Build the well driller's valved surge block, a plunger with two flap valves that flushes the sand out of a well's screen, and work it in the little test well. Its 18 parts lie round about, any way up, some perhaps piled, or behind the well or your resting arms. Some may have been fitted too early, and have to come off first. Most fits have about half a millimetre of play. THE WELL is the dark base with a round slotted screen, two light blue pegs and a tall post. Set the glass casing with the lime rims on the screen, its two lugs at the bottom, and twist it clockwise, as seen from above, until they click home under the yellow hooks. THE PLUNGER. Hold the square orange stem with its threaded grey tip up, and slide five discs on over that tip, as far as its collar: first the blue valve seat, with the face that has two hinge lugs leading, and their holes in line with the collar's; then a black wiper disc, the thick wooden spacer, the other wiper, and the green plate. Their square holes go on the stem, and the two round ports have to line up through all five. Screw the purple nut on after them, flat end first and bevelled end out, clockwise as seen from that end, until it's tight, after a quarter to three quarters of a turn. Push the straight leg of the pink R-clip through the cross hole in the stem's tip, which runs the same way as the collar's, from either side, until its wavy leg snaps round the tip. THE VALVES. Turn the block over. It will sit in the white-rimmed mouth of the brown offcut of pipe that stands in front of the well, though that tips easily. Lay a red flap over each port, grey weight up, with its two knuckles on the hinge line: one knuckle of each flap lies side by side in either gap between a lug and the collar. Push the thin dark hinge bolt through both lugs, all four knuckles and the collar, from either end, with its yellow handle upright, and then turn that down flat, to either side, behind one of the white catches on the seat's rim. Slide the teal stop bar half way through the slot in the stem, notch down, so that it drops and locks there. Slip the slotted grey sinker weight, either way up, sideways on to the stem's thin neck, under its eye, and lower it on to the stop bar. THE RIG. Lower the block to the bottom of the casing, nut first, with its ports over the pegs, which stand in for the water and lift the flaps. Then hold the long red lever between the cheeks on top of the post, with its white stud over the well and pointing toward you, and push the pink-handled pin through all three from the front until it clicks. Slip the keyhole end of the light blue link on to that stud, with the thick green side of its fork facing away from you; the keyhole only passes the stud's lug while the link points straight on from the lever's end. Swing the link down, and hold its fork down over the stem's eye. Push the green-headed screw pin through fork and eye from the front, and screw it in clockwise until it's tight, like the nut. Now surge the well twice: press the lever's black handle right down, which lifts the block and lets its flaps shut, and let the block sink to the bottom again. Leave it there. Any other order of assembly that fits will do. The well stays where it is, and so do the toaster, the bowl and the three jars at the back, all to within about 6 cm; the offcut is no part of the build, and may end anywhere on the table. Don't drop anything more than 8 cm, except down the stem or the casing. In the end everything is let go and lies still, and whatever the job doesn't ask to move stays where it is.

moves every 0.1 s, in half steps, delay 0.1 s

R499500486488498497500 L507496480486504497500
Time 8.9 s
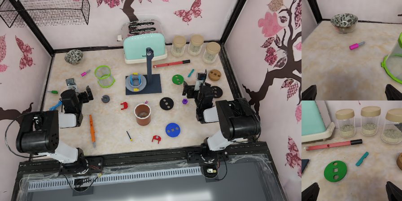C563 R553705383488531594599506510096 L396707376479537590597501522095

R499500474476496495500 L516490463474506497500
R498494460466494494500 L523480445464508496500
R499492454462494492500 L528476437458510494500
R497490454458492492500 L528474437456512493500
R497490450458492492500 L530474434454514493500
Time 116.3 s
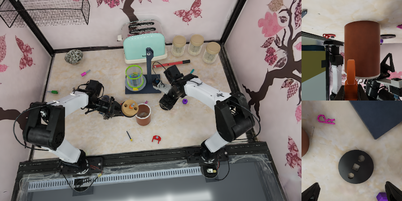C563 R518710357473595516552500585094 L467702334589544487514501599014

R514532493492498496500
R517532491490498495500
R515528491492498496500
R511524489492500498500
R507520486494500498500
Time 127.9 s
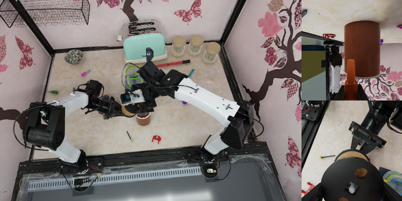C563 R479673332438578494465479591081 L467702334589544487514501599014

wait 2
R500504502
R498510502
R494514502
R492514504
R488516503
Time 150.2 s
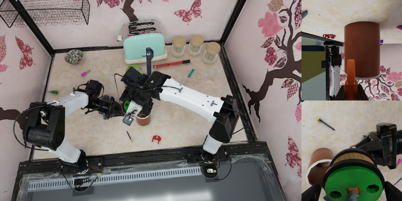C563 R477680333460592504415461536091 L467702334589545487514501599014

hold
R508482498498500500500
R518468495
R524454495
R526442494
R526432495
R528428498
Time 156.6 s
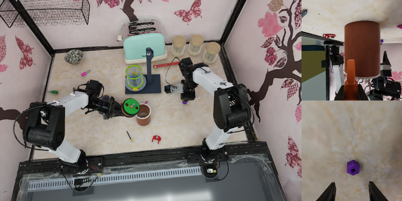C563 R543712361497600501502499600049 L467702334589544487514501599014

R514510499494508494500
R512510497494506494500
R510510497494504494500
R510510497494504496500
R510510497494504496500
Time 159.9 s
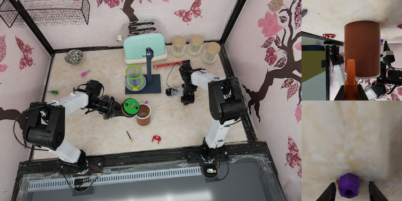C563 R546725363500600499507501600049 L467702334589544487514501599014

R500510492498496500460
R500506496498498500460
R500502500500498500471
R498502500500500500474
R500502500500500500474
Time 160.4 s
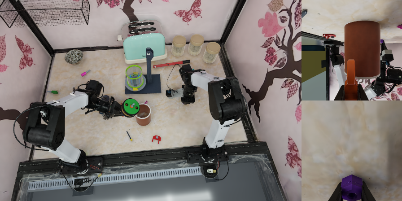C563 R546726362500600498506502600027 L467702334589544487514501599014

R498502500500500500474
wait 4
R502478494498500500490
R503452490496500500490
R487422483498492502490
R471390478502482504490
R449374477509468511490
R432372470513456513490
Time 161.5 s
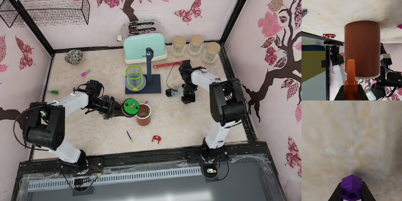C563 R545719360500600496502504600027 L467702334589544487514501599014

R426380460513450515490
R427388454511448515490
R428388456511448515490
R428386458513448515490
R428384456513448515490
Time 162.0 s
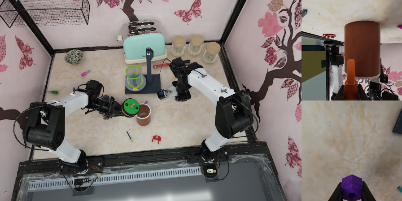C563 R531701355494600504470495595027 L467702334589544487514501599014

R431384452513448515490
R433384450511448515490
R435386448511448515490
R435386446511446515490
R437386444511446515490
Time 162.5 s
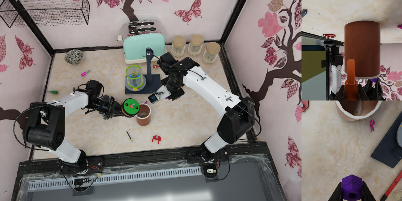C563 R516684349485599508441485580027 L467702334589544487514501599014

R447402453511454515490
R456420461509462513490
R464438468505470510490
R464442472505470510490
R450442469509464513490
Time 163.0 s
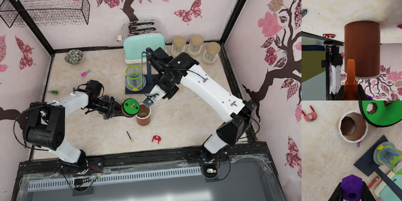C563 R506670344476597509424475560027 L467702334589544487514501599014

R440444461511456513490
R430452456513450515490
R428462456513448517490
R450472469511462515490
R451476475511466515490
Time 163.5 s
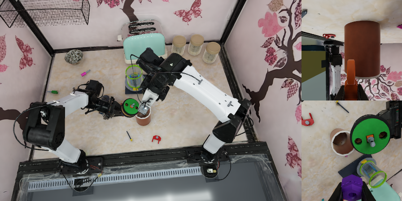C563 R494665338469595507412469536027 L467702334589544487514501599014

R453474479511468515490
R449476477511468515490
R457476482509474515490
R467480488507482514490
R474482493507488514490
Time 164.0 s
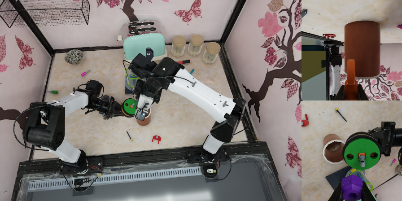C563 R487666335466594505408465519027 L467702334589544487514501599014

R476490493505490512490
R480496491504492508490
R483496489502492508490
R482496491502494508490
R484498491502494508490
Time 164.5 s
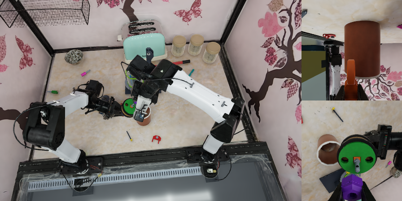C563 R484667335463593505408463515027 L467702334589544487514501599014

R486494491502496508490
R488488491502496508490
R490482493502496508490
R492482492502496508490
R492482492502496506490
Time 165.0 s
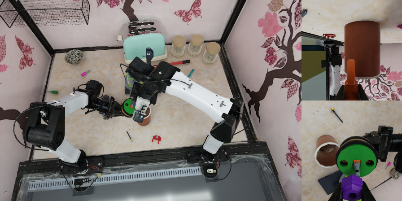C563 R484669334463593505408463514027 L467702334589544487514501599014

R492482492500498506490
R494482494500498506490
R496484496
R498484498
R498486500
R500488500
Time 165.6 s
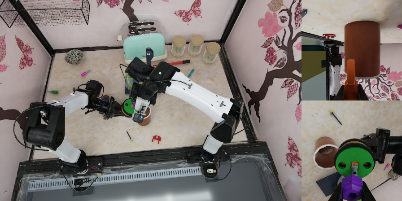C563 R483668334462592504409461513027 L467702334589544487514501599014

R502490500
R502494500
R502496500
R502496498
R504498498
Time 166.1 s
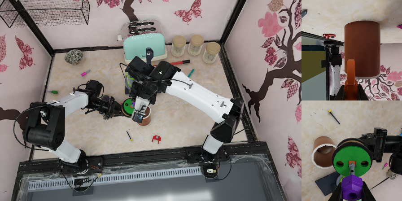C563 R482667334460592505409460513027 L467702334589544487514501599014

R504498498
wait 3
R500504500
R500504500
R498510500
R496514498
R496514498
R496514500
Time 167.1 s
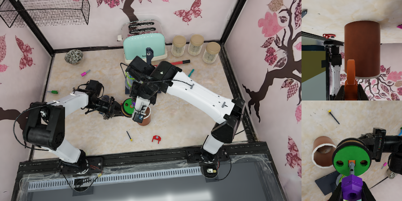C563 R482667333460592505409460512027 L467702334589544487514501599014

R496510502
R496508502
R496508502
R496508502
R496506502
R498504502
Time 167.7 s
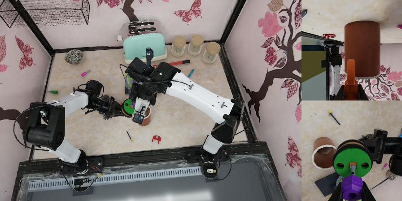C563 R482667333460592504409460512027 L467702334589544487514501599014

R498504502
R500504502
hold
hold
hold
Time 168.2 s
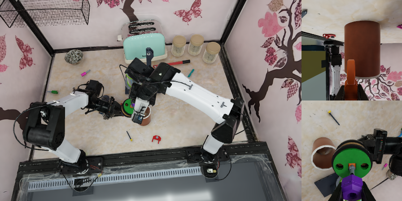C563 R482668333460592505409460513027 L467702334589544487514501599014

R498506502
R496510504
R492516504
R488522505
R486526505
R486526505
R486526505
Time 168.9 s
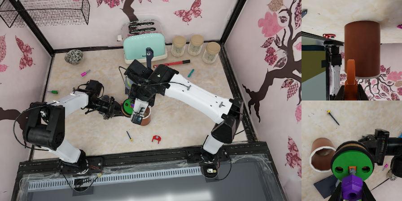C563 R481670333460592505409460513027 L467702334589544487514501599014

R486524505
R486526505
R488526505
R488526503
R490522501
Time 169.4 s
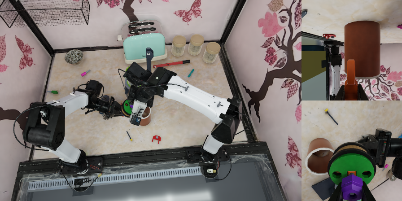C563 R479673334459591506410459513027 L467702334589545487514501599014

R492520502
R492518502
R492516502
R494516502
R494516502
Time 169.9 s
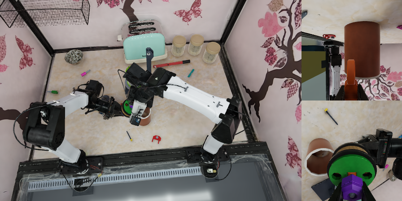C563 R479674334459591506410459513027 L467702334589545487514501599014

R494514502
R494512500
R498506500
hold
hold
